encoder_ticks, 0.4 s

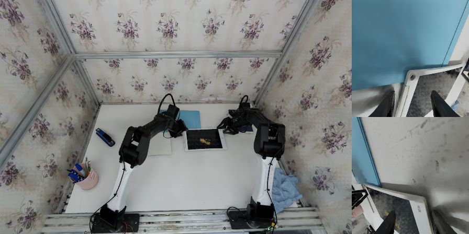R joints -8 136 106 -52 -38 10, 489 -261 27, 20 60 -78, -18 -75 -63, 48. L joints -28 139 110 -31 25 -53, 474 -24 26, 20 -58 -79, 25 -75 61, 46. Camera -129 56 882, 65 -3 -76, -3 -100 2
1960,3600,3251,1460,1615,2165,48,1733,3632,3296,1695,2328,1444,46

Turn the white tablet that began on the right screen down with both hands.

1946,3577,3155,1559,1498,2071,28,1723,3590,3147,1961,2392,1489,27
